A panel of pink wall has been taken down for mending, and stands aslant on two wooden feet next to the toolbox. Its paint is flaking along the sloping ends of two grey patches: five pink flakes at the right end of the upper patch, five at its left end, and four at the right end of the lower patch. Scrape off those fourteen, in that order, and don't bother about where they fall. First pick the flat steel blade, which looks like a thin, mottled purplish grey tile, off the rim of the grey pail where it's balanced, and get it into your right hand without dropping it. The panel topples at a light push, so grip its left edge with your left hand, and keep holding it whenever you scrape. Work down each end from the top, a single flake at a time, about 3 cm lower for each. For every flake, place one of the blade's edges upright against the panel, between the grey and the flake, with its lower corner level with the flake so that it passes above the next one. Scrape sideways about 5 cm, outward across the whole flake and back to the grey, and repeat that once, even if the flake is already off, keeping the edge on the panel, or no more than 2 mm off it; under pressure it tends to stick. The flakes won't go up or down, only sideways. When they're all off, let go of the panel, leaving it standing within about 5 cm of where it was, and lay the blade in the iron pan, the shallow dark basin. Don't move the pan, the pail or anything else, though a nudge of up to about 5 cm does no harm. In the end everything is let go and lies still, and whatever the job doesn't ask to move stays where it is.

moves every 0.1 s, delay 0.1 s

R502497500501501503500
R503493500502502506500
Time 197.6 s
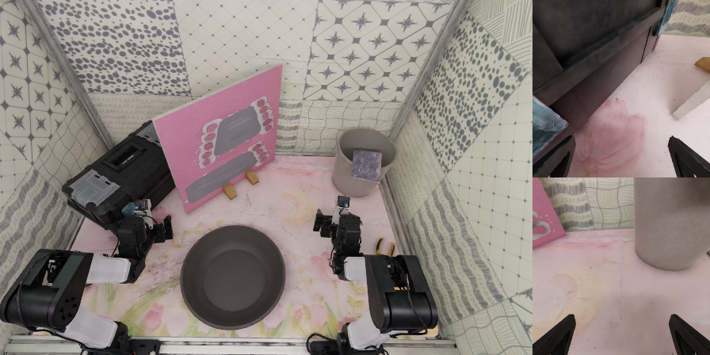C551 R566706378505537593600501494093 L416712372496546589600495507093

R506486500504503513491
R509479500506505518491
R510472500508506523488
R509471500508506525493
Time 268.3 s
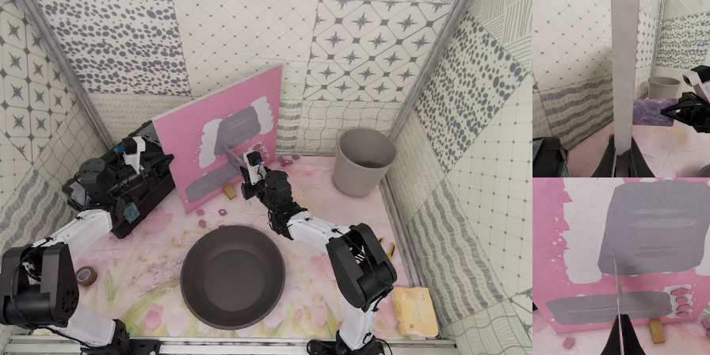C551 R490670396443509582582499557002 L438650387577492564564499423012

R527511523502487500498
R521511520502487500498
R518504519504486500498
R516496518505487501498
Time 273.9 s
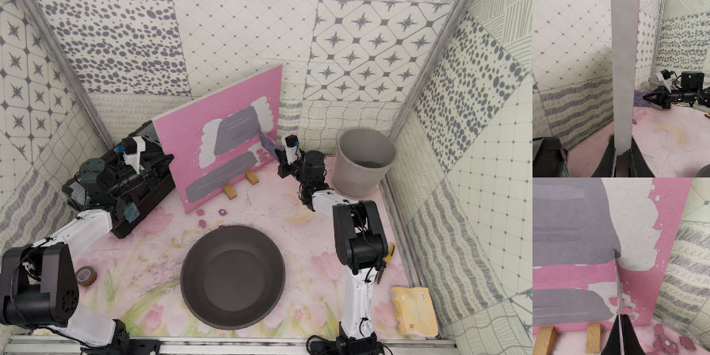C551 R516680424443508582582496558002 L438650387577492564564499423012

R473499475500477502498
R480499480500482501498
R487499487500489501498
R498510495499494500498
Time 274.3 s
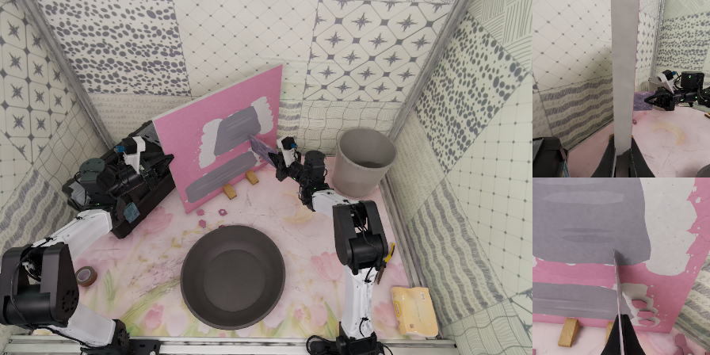C551 R510679419430507571571498571002 L438650387577492564564499423012

R504518500498496500498
R508523503497497500498
R509521504
R505510502
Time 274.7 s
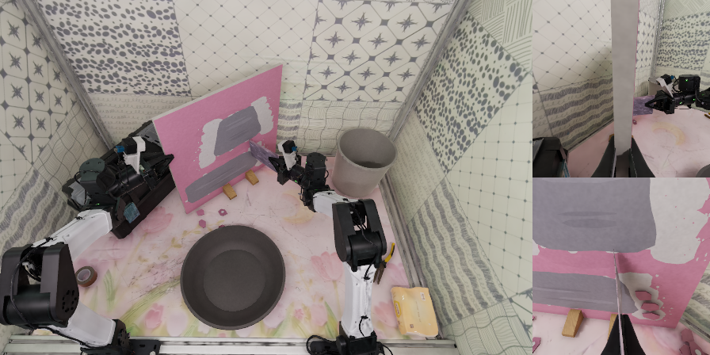C551 R511685419427510568568501573002 L438650387577492564564499423012

R502503501503498501498
R502500502504499501498
R502501503503499501498
R502501502
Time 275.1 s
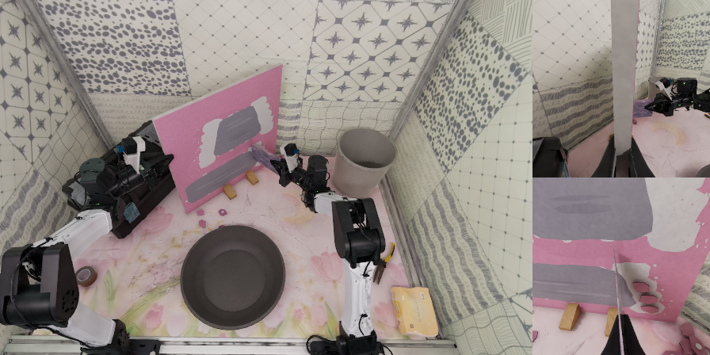C551 R513689419426510567567501574002 L438650387577492564564499423012

R501495501503500501498
R499490500505500501498
R497490501505501501498
R495491502504502501498
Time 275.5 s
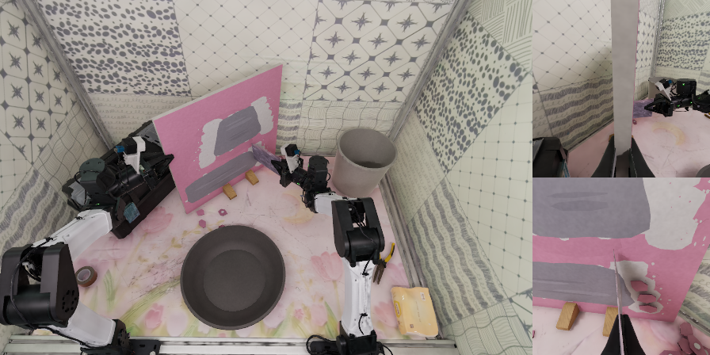C551 R513689420426509567567500574002 L438650387577492564564499423012

R496493502503503500498
R497495502502502500498
R497495501
R497495500
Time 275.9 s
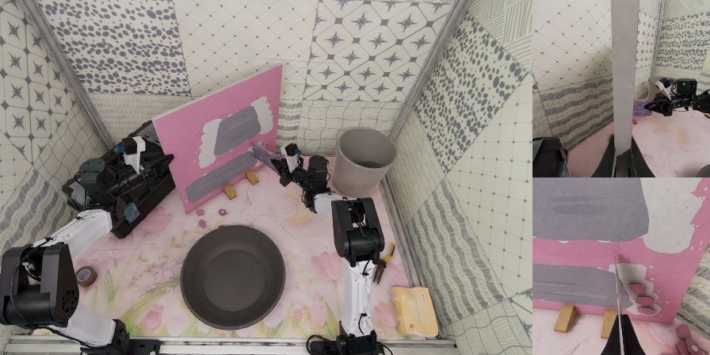C551 R513689420427508568568499573002 L438650387577492564564499423012

R497495500
R497495500
R497495500
R497495500
R499496500
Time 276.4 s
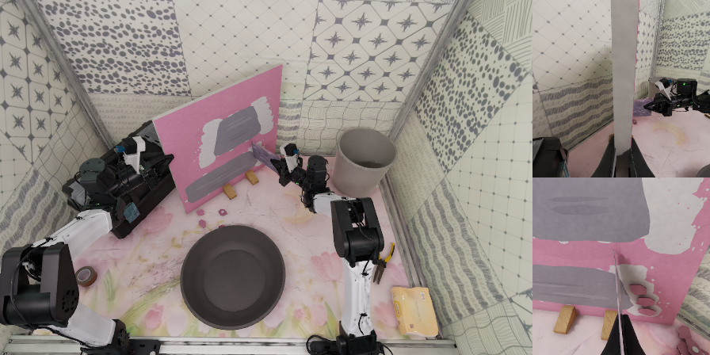C551 R513688420427508568568499573002 L438650387577492564564499423012

R500496500
R501497500
R501497500
R500498500
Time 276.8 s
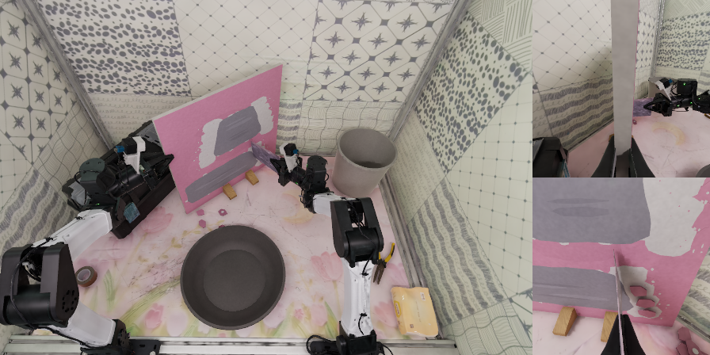C551 R512688420427507568568498573002 L438650387577492564564499423012

R500498500
R500498500
R500498500
hold
hold
hold
R500498500
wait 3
R502498502500503500498
R504498505500505500498
R509498509500509500498
R513498512500512501498
R519498516500517501498
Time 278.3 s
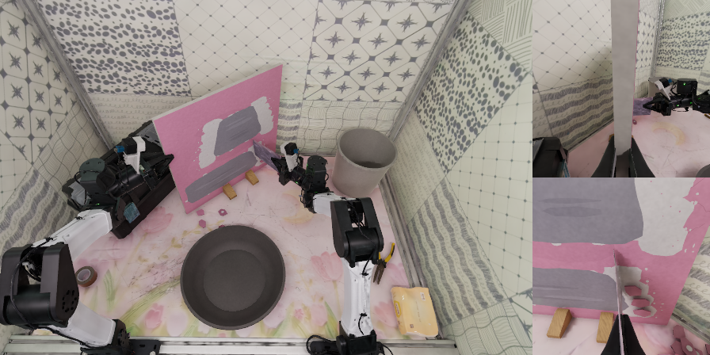C551 R514688422431507572572498569002 L438650387577492564564499423012

R524498519500521501498
R519498515500516501498
R512499509500511501498
R498499497500499502498
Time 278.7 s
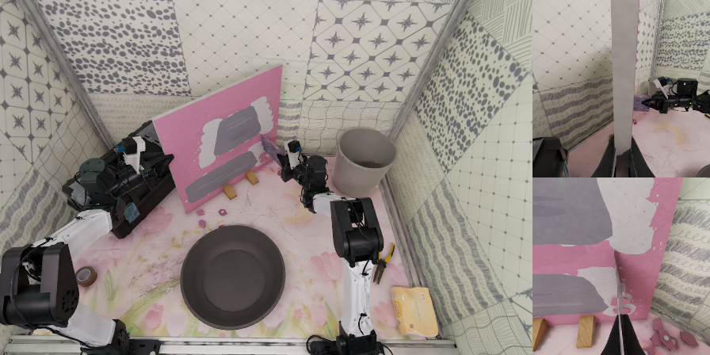C551 R520688427443507582582496557002 L438650387577492564564499423012

R486499488500489502498
R478499481499482502498
R473500476499478501498
R479500480499483501498
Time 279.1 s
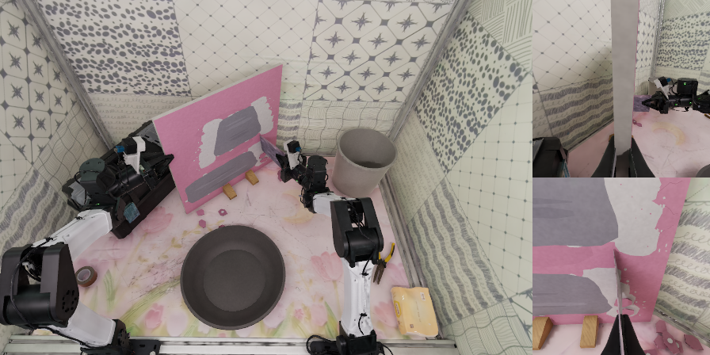C551 R517687425438506578578497562002 L438650387577492564564499423012

R486501486499488501498
R498501497499499501498
R509501508499508500498
R518501515499516500498
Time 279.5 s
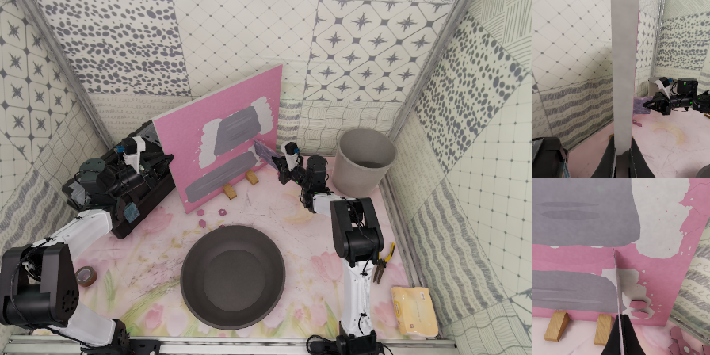C551 R514687422431506573573497569002 L438650387577492564564499423012

R524501519499521500498
R523501518499520500498
R523501517499519500498
R513501508500509500498
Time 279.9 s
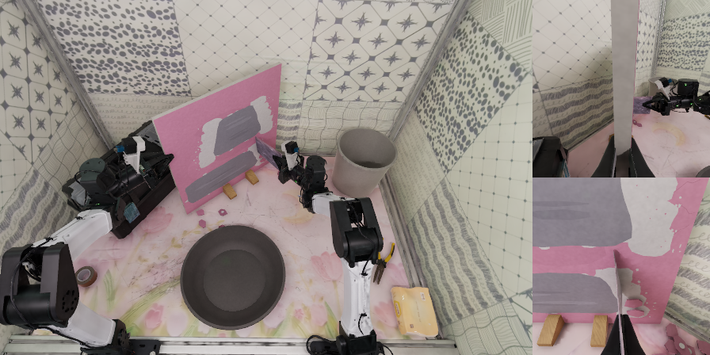C551 R515687424436507577577498564002 L438650387576492564564498423012

R500500497500498500498
R490500488500489500498
R483500481500483500498
R483500482500484500498
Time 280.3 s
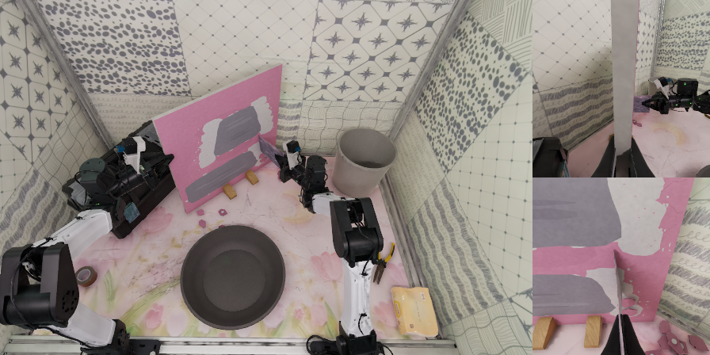C551 R516687424437507578578498563002 L438650387577492564564499423012

R488501487500489500498
R497511493499492500498
R502518496498493499498
R506524498497494499498
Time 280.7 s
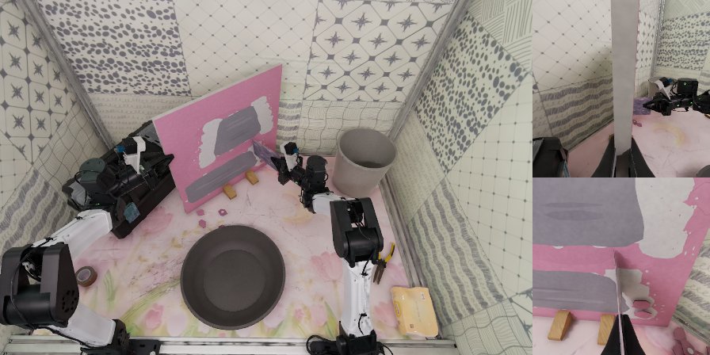C551 R513687421429506570570498572002 L438650387577492564564499423012

R507529500497495499498
R507530501496496499498
R505530501496497499498
R503526501497497500498
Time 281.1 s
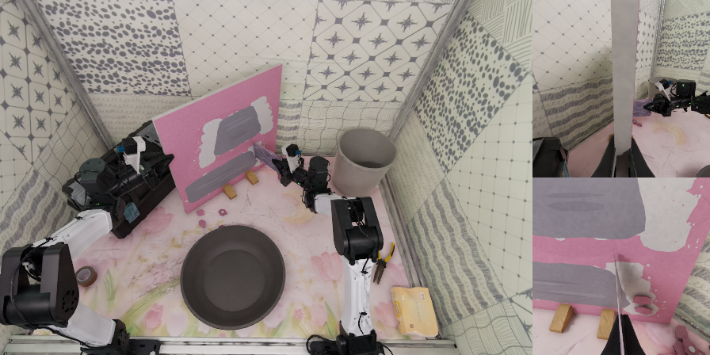C551 R514690421427507568568498573002 L438650387577492564564499423012

R503523502
R503519501499498500498
R503514500500499500498
R500512501500500500498
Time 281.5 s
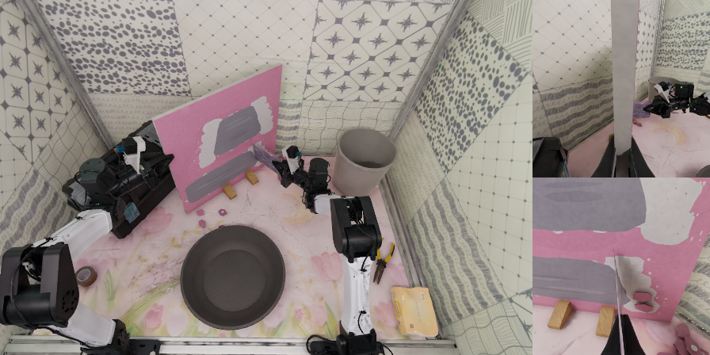C551 R515692422426506567567498574002 L438650387577492564564499423012

R498512501499502500498
R499515501
R500516501
R499516500497500500498
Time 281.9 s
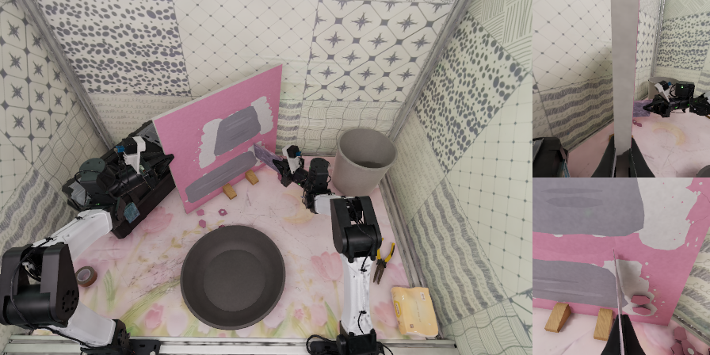C551 R515691422427504568568497574002 L438650387577492564564499423012

R499517500497500500498
R499517499497500500498
R499516499497500500498
R499513499497500500498
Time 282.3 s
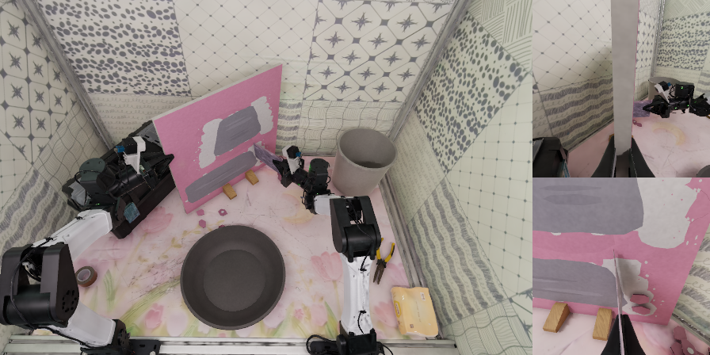C551 R515692423427505568568497573002 L438650387577492564564499423012

R499509499
R500505499
R500503499
R501503499
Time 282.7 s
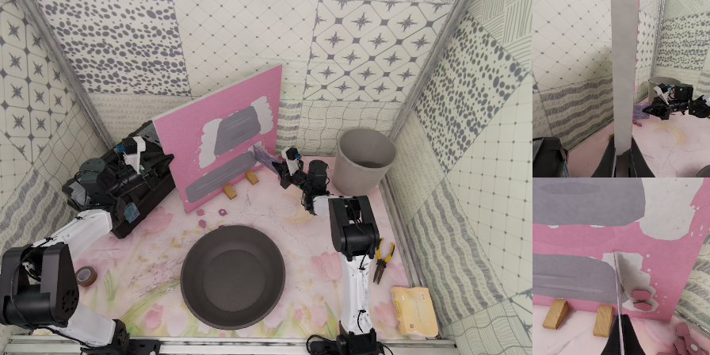C551 R514695423427506568568498573002 L438650387577492564564499423012

R500503499
R500502499
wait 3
R502500503499502500498
R505500506499504500498
R510500511499509500498
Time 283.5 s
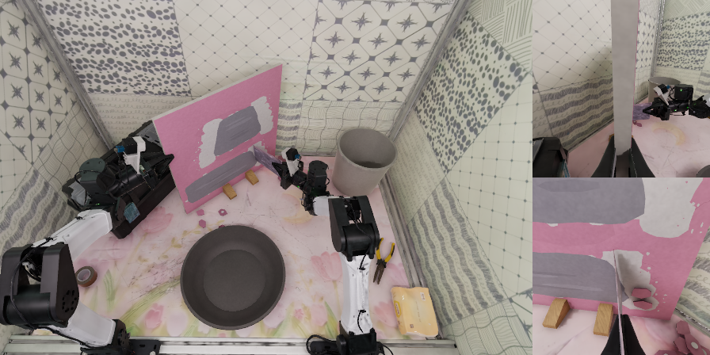C551 R515695423427506568568498573002 L438650387577492564564499423012

R515500515499514500498
R522500520500519500498
R528500523500523500498
R523499518500518500498
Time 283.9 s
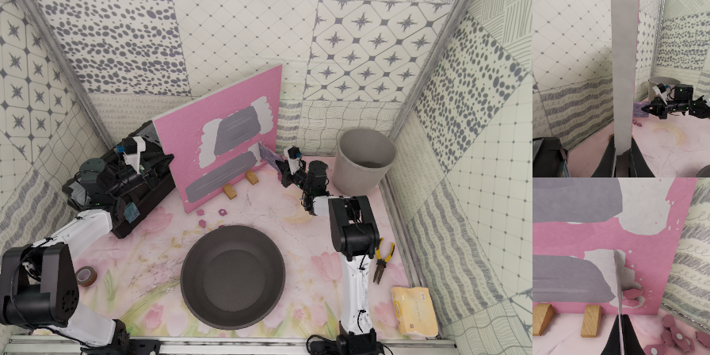C551 R520696427439507579579498562002 L438650387577492564564499423012

R515499512500512500498
R499499499501498500498
R486499489501488500498
R477499481501480500498
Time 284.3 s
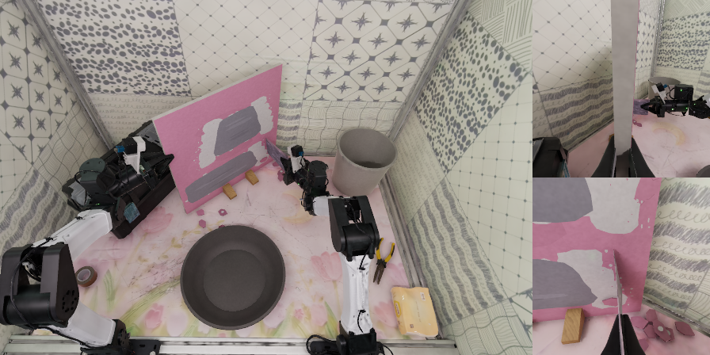C551 R522696429444507583583498556002 L438650387577492564564499423012

R472498475501476500498
R479499480501481500498
R486499486501487500498
R501499500501500499498
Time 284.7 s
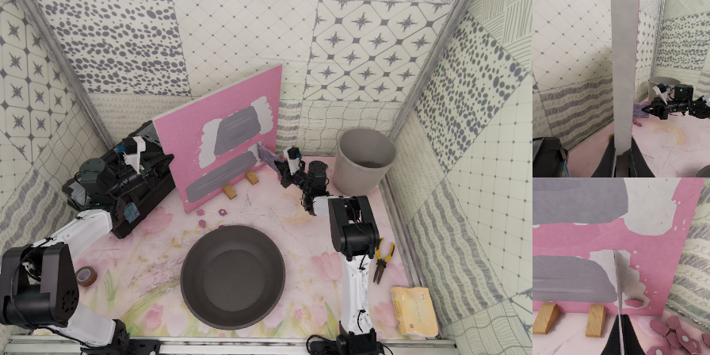C551 R516695424431506572572500569002 L438650387577492564564499423012

R512500511501510499498
R522500519501518499498
R528499523501523499498
R523499518501518499498
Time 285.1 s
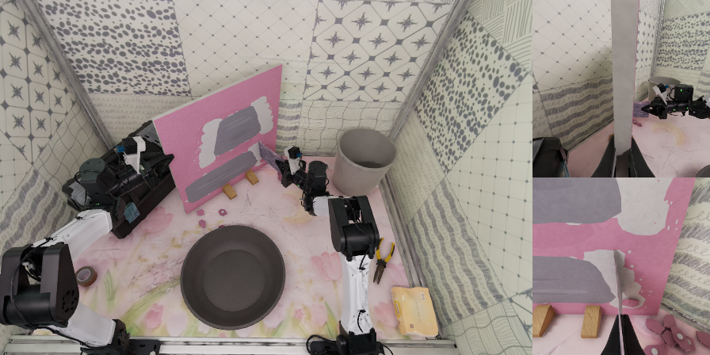C551 R519695426437506577577499564002 L438650387577492564564499423012

R515500511500511499498
R498499499500498500498
R485499489500488500498
R477499481500480500498
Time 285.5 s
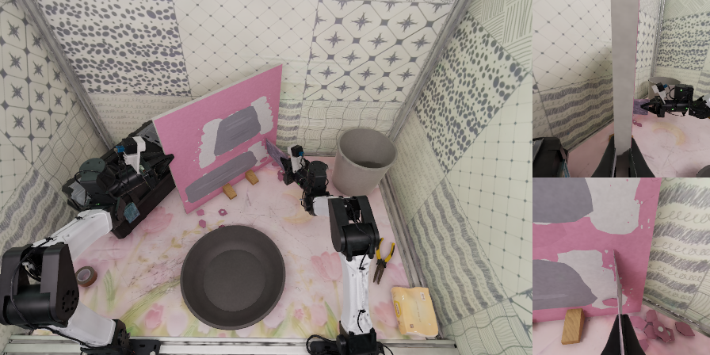C551 R522696429444507583583498556002 L438650387577492564564499423012

R472499475500475500498
R478499480500480500498
R486500486500487499498
R495510492500492499498
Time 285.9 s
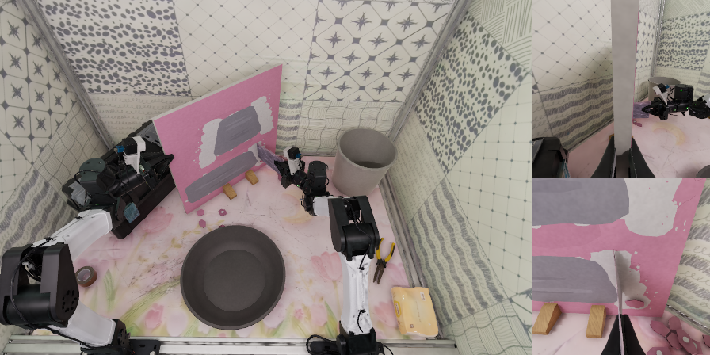C551 R516695424430506571571500570002 L438650387577492564564499423012

R500517495499494498498
R502523497498494498498
R504521498499495498498
R504512499501496499498
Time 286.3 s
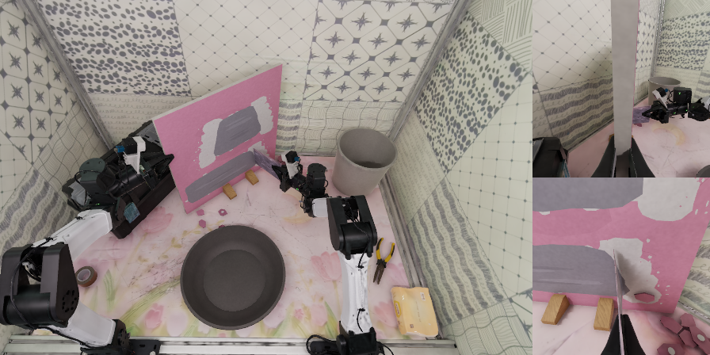C551 R514701422427508568568502573002 L438650387577492564564499423012

R505505501503497499498
R505501502504498499498
R504500502504498499498
R504496502505498499498
